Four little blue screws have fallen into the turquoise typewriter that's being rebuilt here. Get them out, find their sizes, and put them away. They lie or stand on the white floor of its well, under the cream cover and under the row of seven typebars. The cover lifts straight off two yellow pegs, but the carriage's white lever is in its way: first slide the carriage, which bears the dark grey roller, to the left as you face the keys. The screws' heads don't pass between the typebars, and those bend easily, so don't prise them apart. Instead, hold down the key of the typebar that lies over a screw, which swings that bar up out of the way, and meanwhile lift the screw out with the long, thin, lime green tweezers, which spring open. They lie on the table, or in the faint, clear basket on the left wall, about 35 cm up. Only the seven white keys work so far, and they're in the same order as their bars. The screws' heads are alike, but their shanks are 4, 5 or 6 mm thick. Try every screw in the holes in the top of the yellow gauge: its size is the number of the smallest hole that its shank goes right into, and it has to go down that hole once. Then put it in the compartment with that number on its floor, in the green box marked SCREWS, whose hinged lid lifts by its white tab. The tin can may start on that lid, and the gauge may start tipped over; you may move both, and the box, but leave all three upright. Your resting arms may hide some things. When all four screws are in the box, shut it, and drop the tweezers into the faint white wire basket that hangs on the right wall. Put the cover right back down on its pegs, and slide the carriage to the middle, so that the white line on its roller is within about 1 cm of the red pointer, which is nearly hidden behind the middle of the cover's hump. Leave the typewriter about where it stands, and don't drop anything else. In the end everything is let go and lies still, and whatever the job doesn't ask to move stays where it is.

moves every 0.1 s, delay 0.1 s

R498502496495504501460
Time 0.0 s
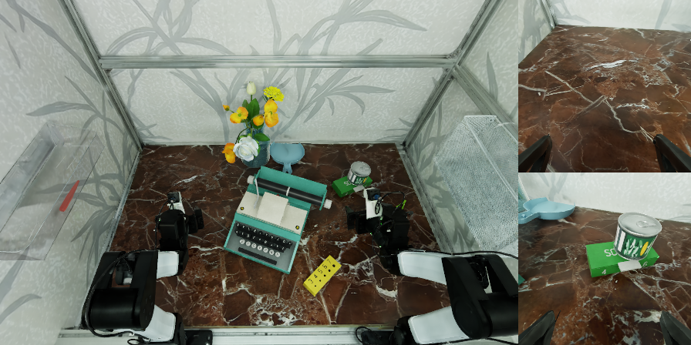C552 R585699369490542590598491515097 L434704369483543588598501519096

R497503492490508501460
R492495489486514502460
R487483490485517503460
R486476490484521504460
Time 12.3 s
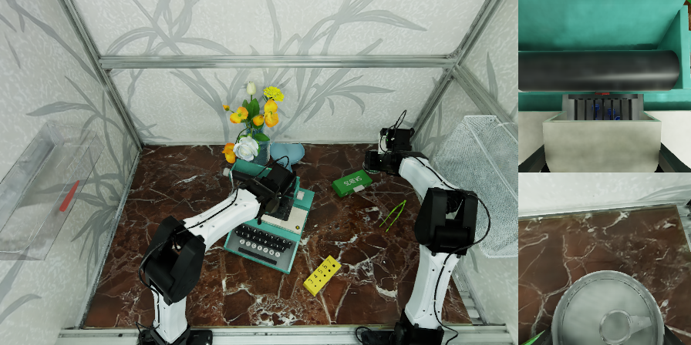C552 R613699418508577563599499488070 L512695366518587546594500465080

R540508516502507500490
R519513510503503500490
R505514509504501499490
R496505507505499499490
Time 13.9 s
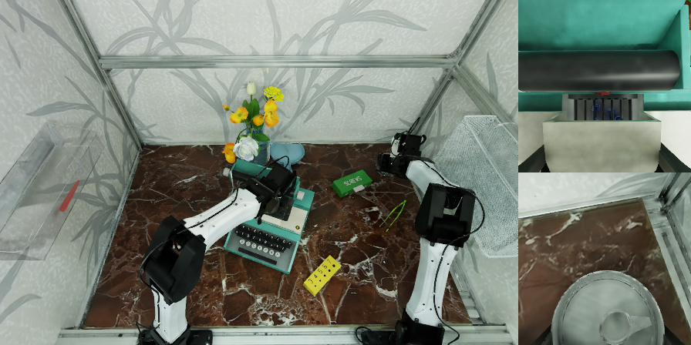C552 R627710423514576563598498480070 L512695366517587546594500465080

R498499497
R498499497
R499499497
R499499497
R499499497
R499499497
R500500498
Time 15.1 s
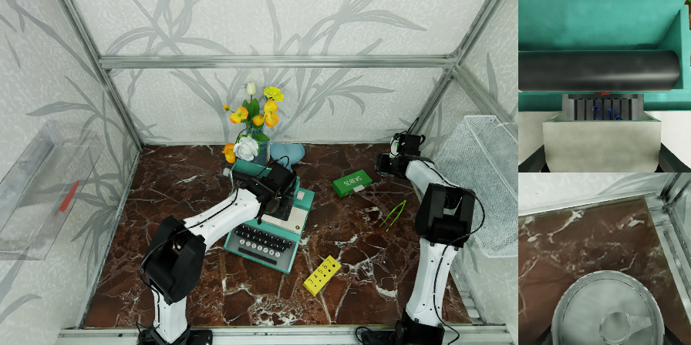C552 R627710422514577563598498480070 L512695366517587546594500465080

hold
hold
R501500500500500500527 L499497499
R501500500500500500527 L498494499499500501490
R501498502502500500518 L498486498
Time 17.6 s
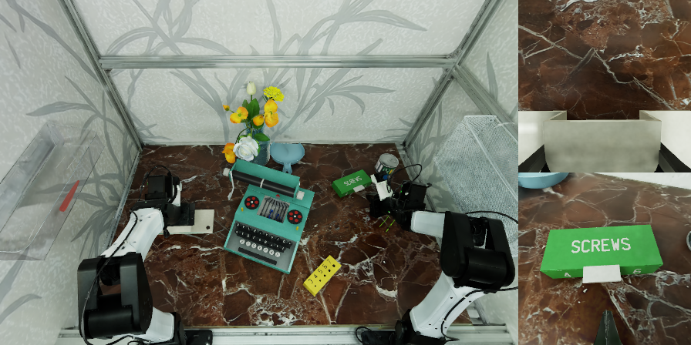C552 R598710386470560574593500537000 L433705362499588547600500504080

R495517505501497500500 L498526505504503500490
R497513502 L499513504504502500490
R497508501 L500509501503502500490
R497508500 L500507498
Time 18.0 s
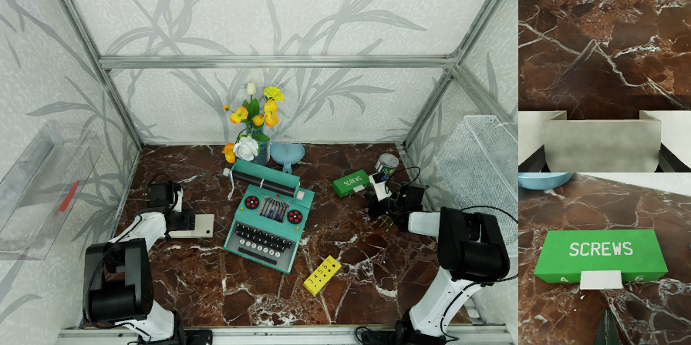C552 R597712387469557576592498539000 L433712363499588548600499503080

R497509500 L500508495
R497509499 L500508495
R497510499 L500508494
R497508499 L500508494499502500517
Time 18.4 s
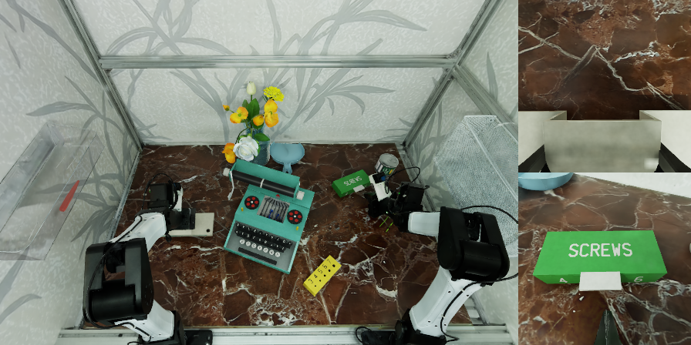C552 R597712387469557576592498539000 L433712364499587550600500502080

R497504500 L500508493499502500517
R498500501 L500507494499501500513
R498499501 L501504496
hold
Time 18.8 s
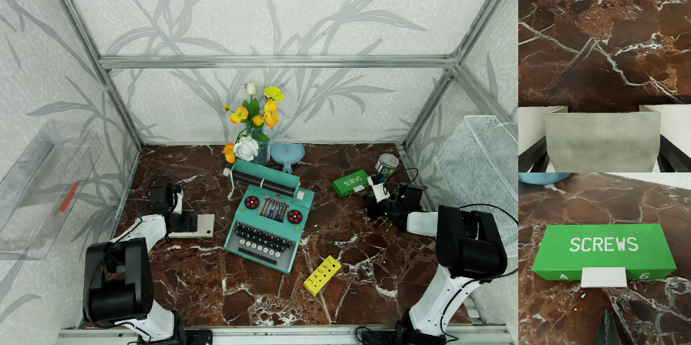C552 R597714387468558575592499540000 L432714363500587549600499501095

hold
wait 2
L500496496499500500500
L501493493
L501484487498500500500
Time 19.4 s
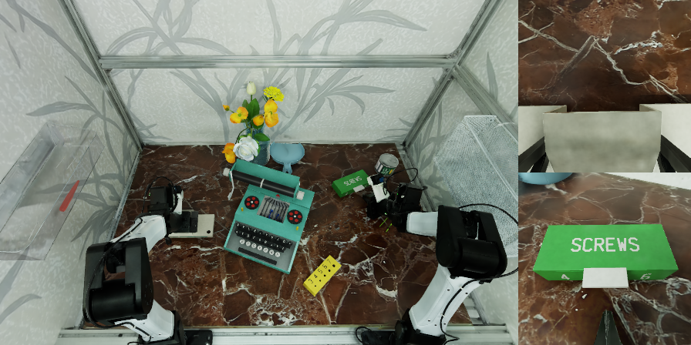C552 R596714387468558575591499540000 L433715362500587549600500501095

L501475482
L500465478
L500460476
L499466481
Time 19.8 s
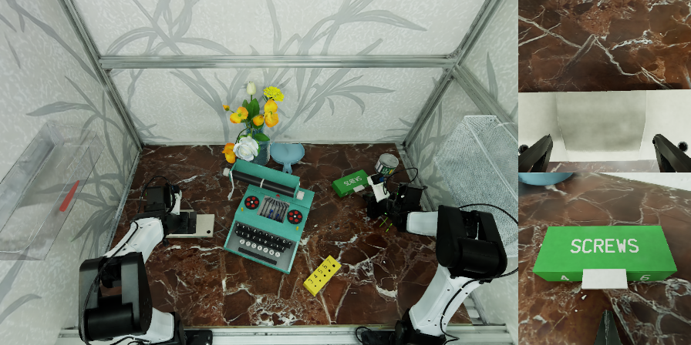C552 R596714387468558575591499540000 L433708358500587549600500501095

L499471488499500500500
L499482494
L500489496
L500490498
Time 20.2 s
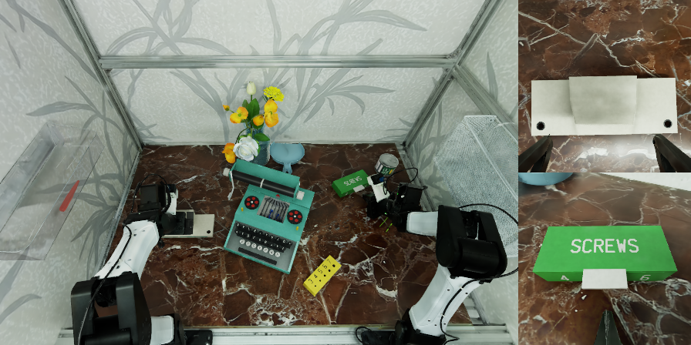C552 R596714387468558575591499540000 L433702354500588548600500501095

L499489500
L499489502
L499488502
L499489503
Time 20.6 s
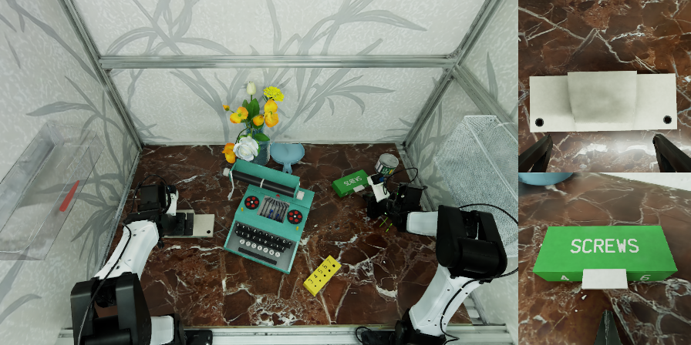C552 R596714387468558575591499540000 L433701354500588547600500501095

L499492502
L500497501
hold
hold
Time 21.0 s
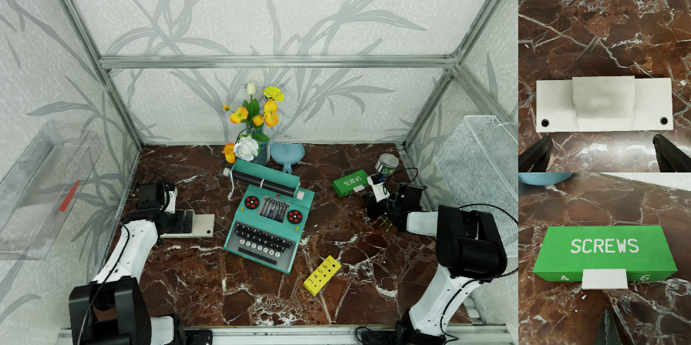C552 R596714387468558575591499540000 L433699354500587549600500501095

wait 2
R499501502
R498502505
R495503509
R493503513
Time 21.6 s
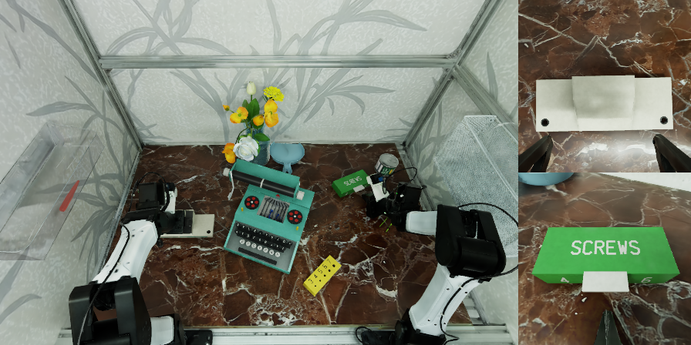C552 R596714388467558575591499541000 L433699354500587549600500501095

R493502515
R495501515
R498496510
R501493505498503500500
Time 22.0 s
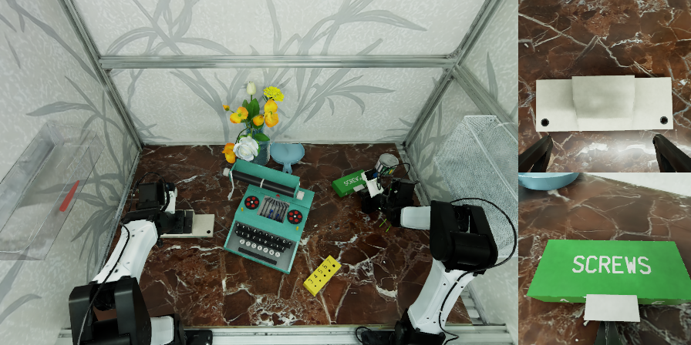C552 R593714393466557575590499543000 L433699354500587549600500501095

R501482503498502500500
R501473503498502500500
R499464507
R497456512
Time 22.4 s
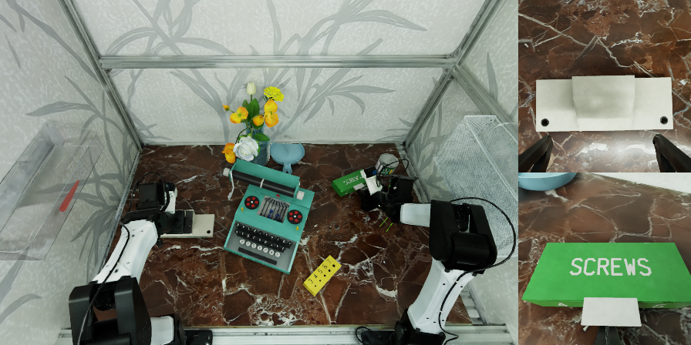C552 R592713394466559573591500542000 L433699354500587549600500501095

R495457517502503500500
R494462518
R493471519499503500500
R493475521498503500500
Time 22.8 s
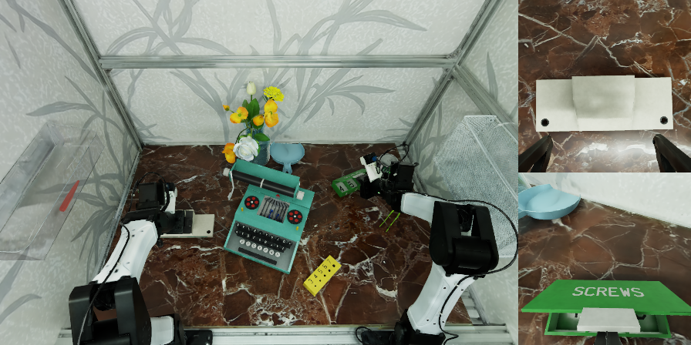C552 R590701401466557575591499542000 L433699354500587549600500501095

R492484523498503500500
R492496523497503500500
R493509518495503500500
R495513514494503500500
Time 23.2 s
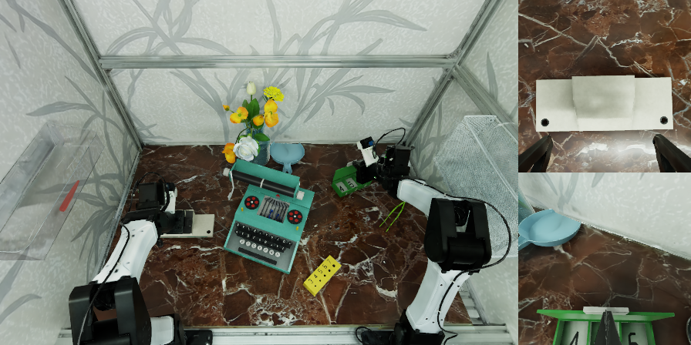C552 R586693410465554577590497543000 L433699354500587549600500501095

R498510509495503500500
R500507506496503499500
R505501496497503499500
R508498488497502499500
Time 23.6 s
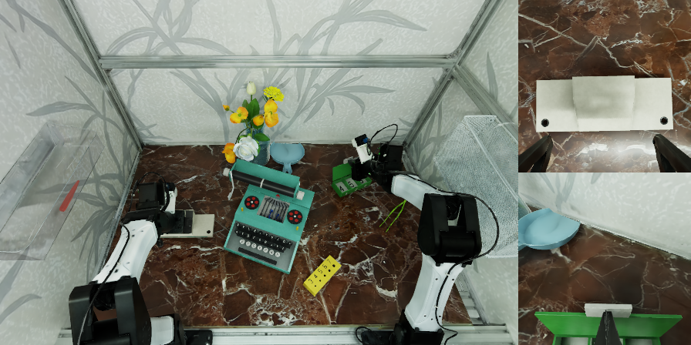C552 R584695414465556576590498543000 L433699354500587549600500501095

R514491476497503500500
R520484465497504500500
R526482457495513501540
R534483457493521501540
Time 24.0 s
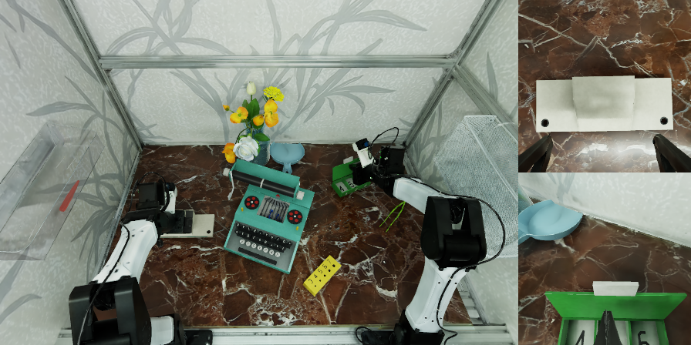C552 R585695408466559574591500541007 L433699354500587549600500501095

R537496455488532502530
R540509452483539503506
R541518449480544503500
R543520446479546503500
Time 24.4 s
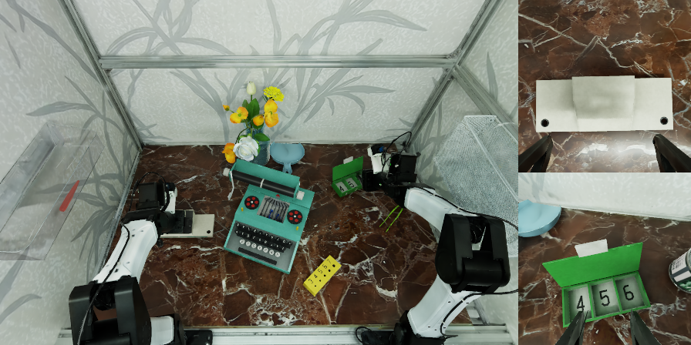C552 R594693396485565574599505516044 L433699354500587549600500501095

R540519445479546503500
R539518442479546503500
R538518440479546502500
R538519438479546502500
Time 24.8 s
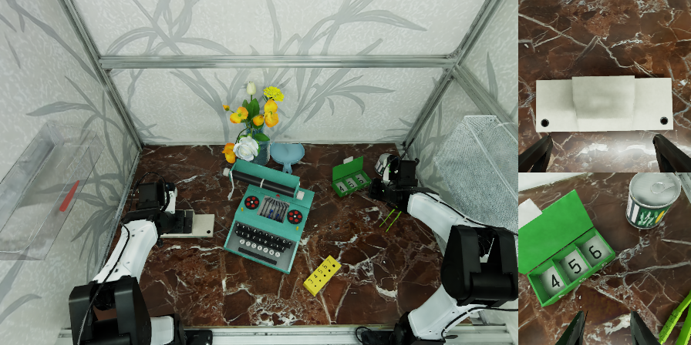C552 R603698383509578562596509475044 L433699354500587549600500501095

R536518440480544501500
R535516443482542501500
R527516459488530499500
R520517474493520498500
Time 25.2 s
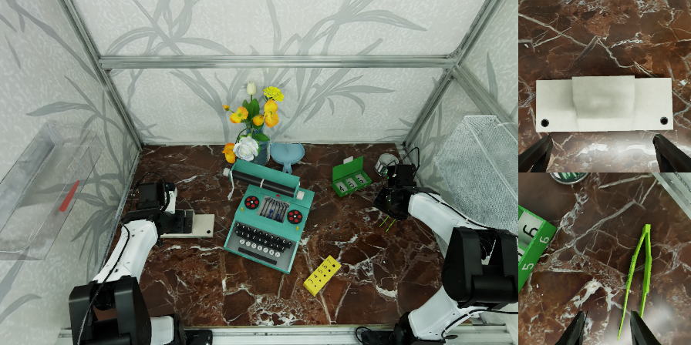C552 R610704369525588540580504440044 L433699354500587549600500501095

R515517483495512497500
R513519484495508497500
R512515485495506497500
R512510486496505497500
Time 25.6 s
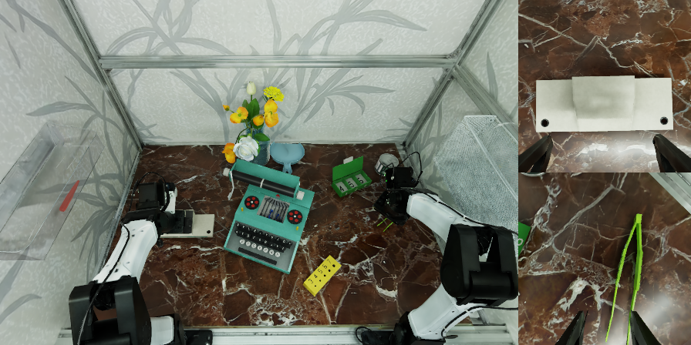C552 R611707367528590535574503432044 L433699354500587549600500501095

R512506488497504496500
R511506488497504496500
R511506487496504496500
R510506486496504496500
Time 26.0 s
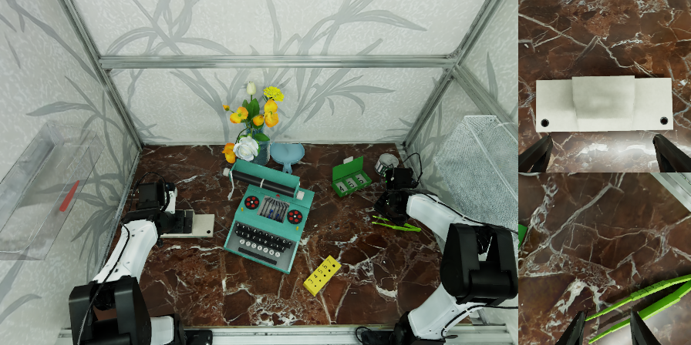C552 R612708367528589535573503432044 L433699354500587549600500501095

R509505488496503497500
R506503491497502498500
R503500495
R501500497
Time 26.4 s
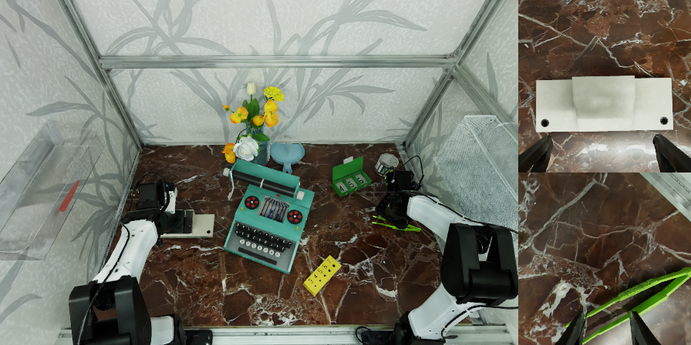C552 R614709364532590531571500430044 L433699354500587549600500501095

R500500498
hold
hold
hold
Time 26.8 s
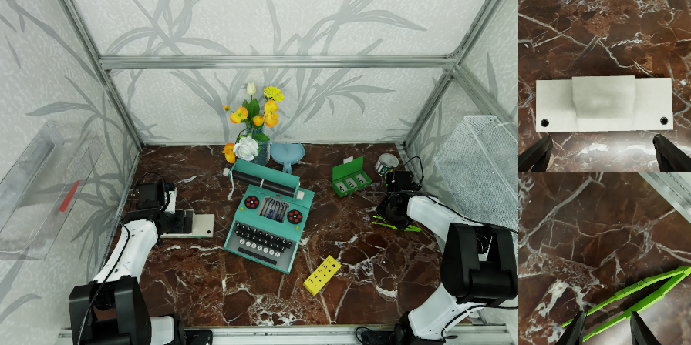C552 R614710363532590530571498430044 L433699354500587549600500501095

hold
R499499498500509501500
R499500495500517501500
R498499495500530502500
R498498498500539502500
R494497500500544502500
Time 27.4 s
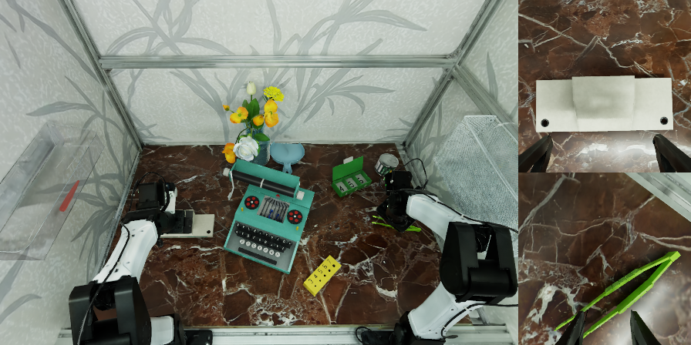C552 R615710361536591523557499418044 L433699354500587549600500501095

R494498496499546501500
R494499492498547501500
R494499490497547501500
R494500490497544501500
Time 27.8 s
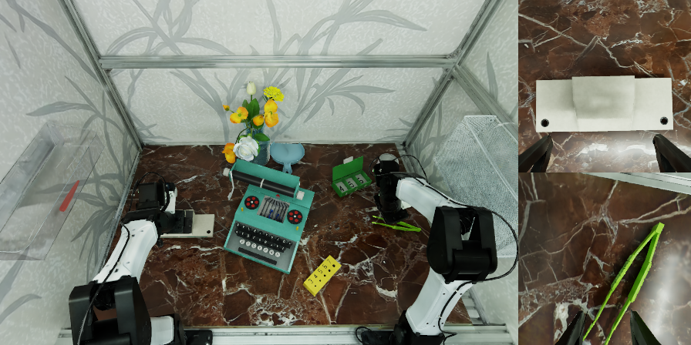C552 R613709364539592508517501401044 L433699354500587549600500501095

R494500490497540500500
R495500491497529500500
R494500493497520500500
R494501493496511500500
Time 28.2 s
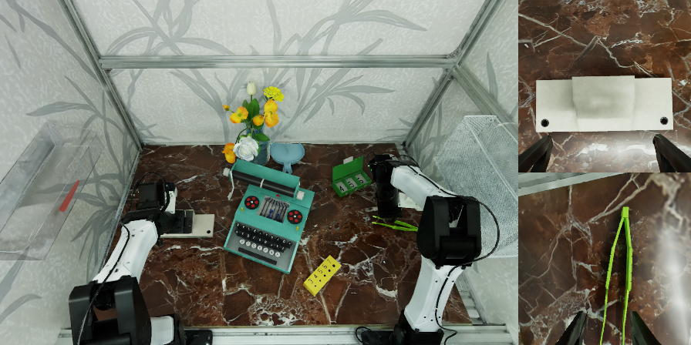C552 R613709364539592494480502402044 L433699354500587549600500501095

R494501495496506501500
R494502495496503501500
R494502496497501501500
R494502497497500501500
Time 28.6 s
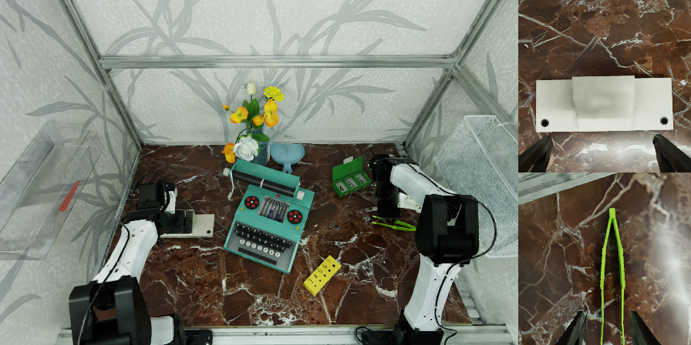C552 R613708363539592490473502404044 L433699354500587549600500501095

R494503498497499501500
R495503498497499501500
R496502499
hold
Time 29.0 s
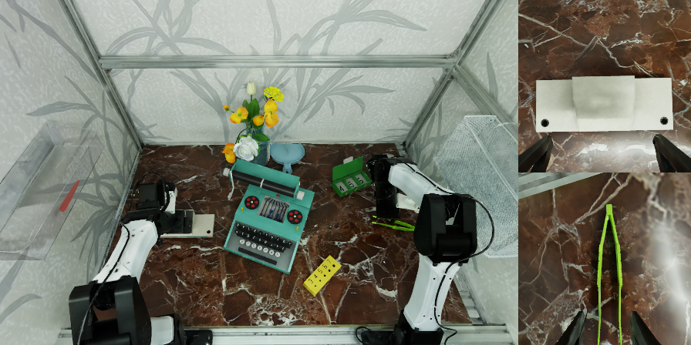C552 R612709362539592489473499404044 L433699354500587549600500501095

hold
hold
hold
hold
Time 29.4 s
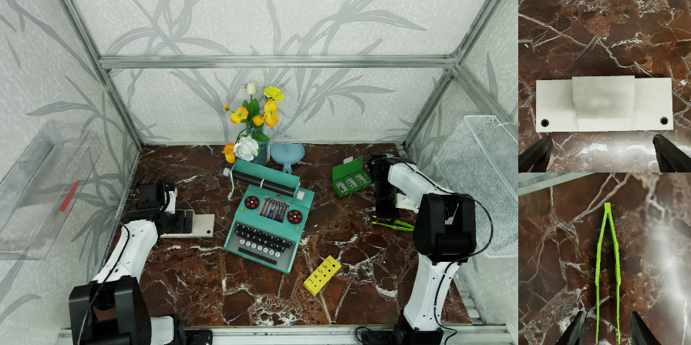C552 R611709362538592488473498404044 L433699354500587549600500501095

R500504501
R500508503501499500500
R500517502
R499524502
R499525499
R500523498
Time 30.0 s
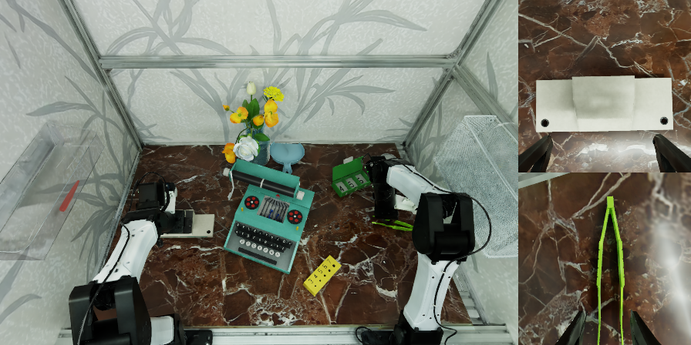C552 R611713362538592488473499404044 L433699354500587549600500501095

R500515499
R500511500
R500508500
R501507498
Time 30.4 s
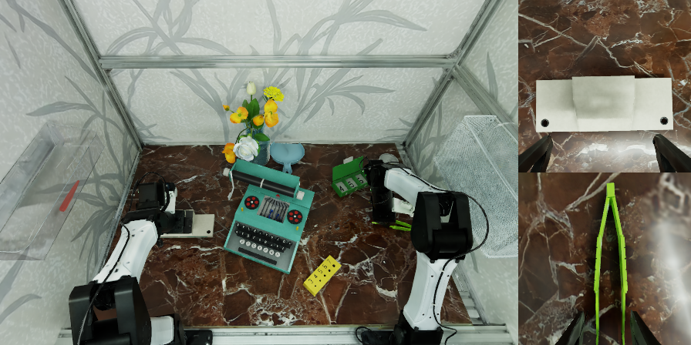C552 R611716363538592489473500404044 L433699354500587549600500501095

R501507497
R501506496
R500505497
R500503499
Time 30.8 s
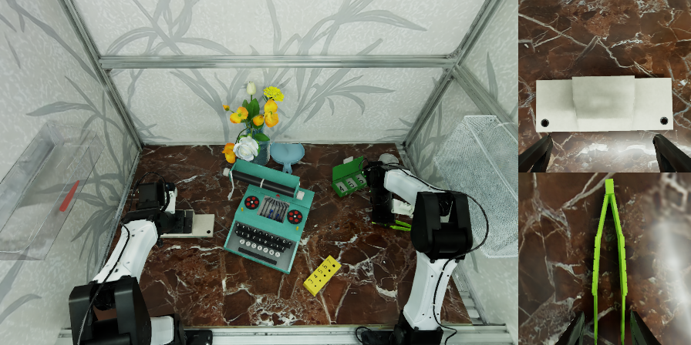C552 R611717362538592489473499404044 L433699354500587549600500501095

hold
R500501500499499500460
R500501500499499500460
R500501500499499500477
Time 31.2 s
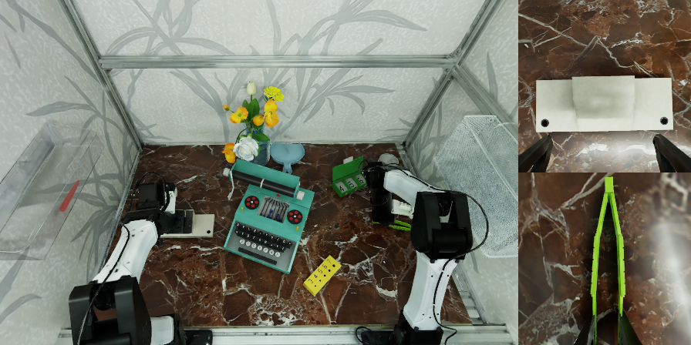C552 R611717362539592489473500404015 L433699354500587549600500501095

R500501499499500501493
R500501499499500501493
R500501499499500501493
hold
hold
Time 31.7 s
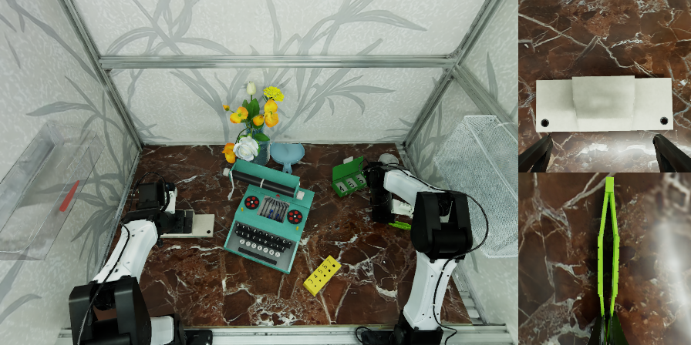C552 R611717362539592489474500403007 L433699354500587549600500501095

hold
hold
R499492498 L512494496498497494460
R499483497498499501493 L525488493496493487460
R494472503501494503493 L547473491494489478462
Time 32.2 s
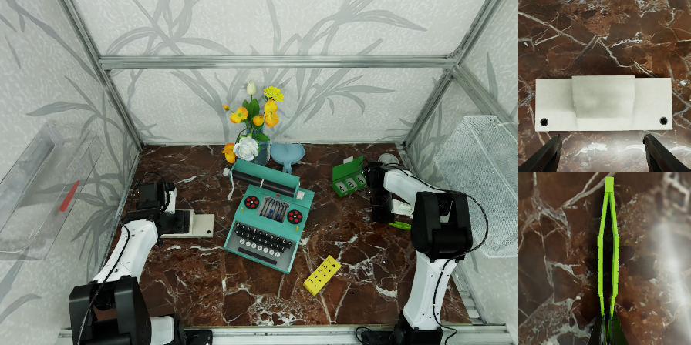C552 R611717362538592488474498403007 L433699354500588548600498503067

R492461513505488504493 L565459491494487470483
R484461525512477507493 L575449490494485465491
R477460534518468509493 L577447487493483463500
R470463540522462509493 L577447485491483462500
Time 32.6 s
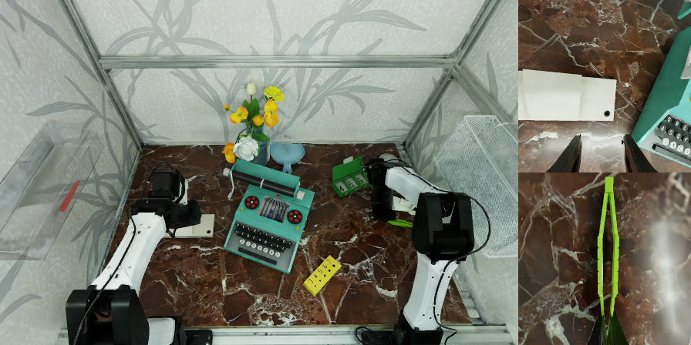C552 R608713363533594492487496401007 L452688354517587546596474513040

R467469540523459508493 L577448485490483462500
R465472539524457506493 L576447486490482462500
R464471539526457504493 L576445488491482462500
R463466540528457502493 L574443489491483462500
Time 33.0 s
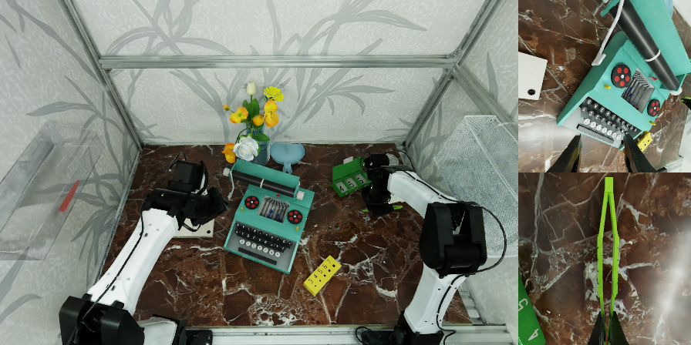C552 R599710370520597516524511404007 L477673352540581544579446528040

R462462542530457500493 L573439493493483461500
R462459540532457498493 L568441495494484464500
R461457537533458497493 L563443495495486466500
R461454534535458495493 L546454497497490474500
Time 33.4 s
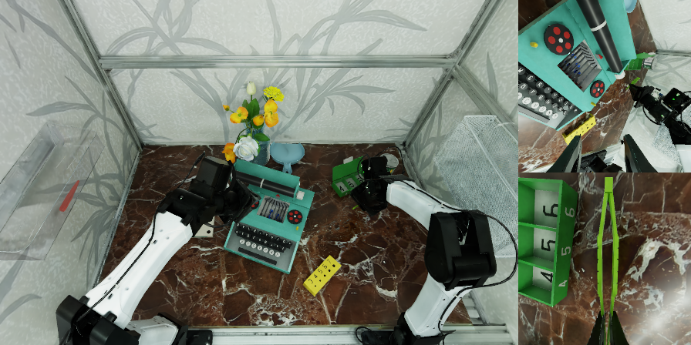C552 R588707376505592538560527425007 L500660348558569544554427543040

R460451533536459494493 L531464499499492481500
R459448531538460492493 L515476502501494489500
R459446528539461492493 L507482503502496493500
R459443525541462491493 L503485503503498496500
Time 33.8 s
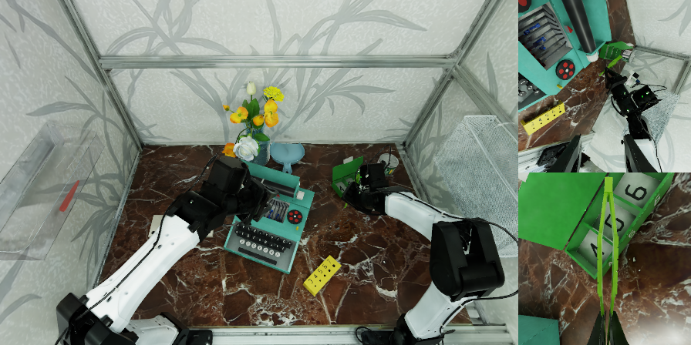C552 R578704380490583555585536461007 L510653347565560546538422549040

R459441522542462490493 L502486503503499497500
R459438518544464489493 L502487502503499497500
R458436515545464489493 L502488502503499497500
R459434511546466489493 L501490502503500498500
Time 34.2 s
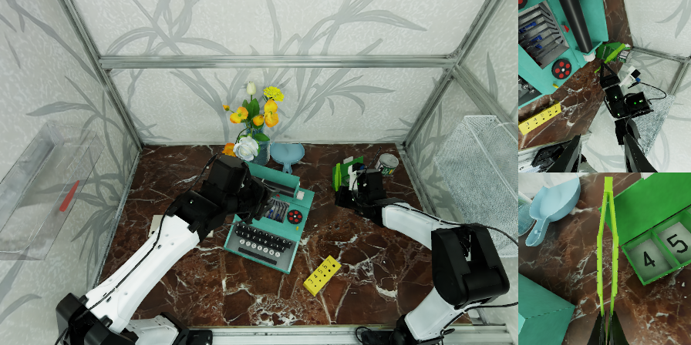C552 R567700382474569567595532504007 L511652347566559547536421549040

R460433508547467489493 L501492500
R461432503549468489493 L501494500
R462431499550469489493 L500497499
R463430495551470489493 L500498499
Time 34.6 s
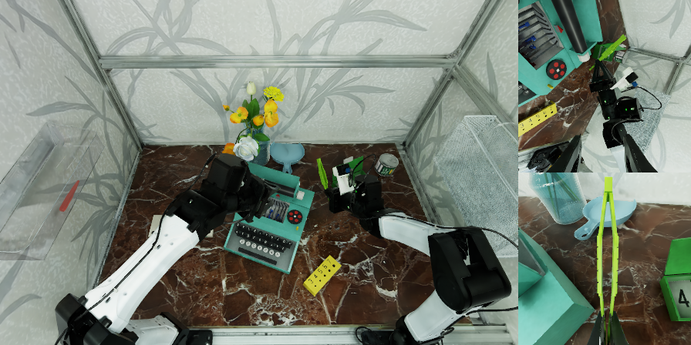C552 R556695381457552573589514543007 L511650348566557548535419548040

R464429492552471489493 L500499498
R465429487553472490493 L500499498
R466429483554473490493
R468431479554475491493
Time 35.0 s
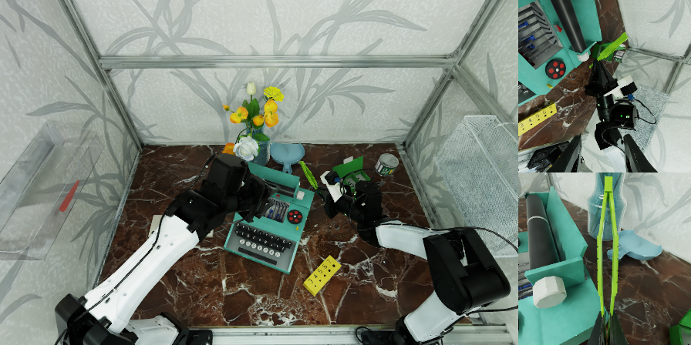C552 R547688378440534573573485567007 L511650348567557548535419548040

R470433476555476491493
R472438473555478492493
R474442470555479493493
R477449470551481494493
